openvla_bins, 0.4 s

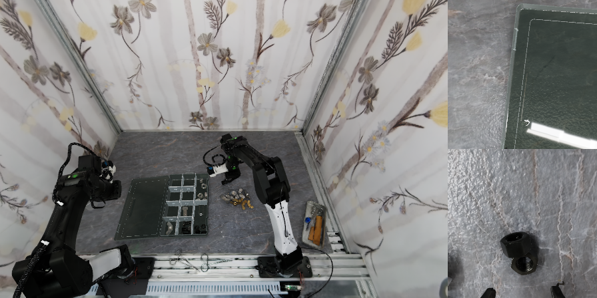R 25 141 977, -14 67 73, -22 -74 64, 36. L -438 182 793, -5 36 93, 99 -13 10, 20. Camera 887, 0 -64 -77

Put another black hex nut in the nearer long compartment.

128 133 135 128 128 128 101 128 128 128 128 128 128 54
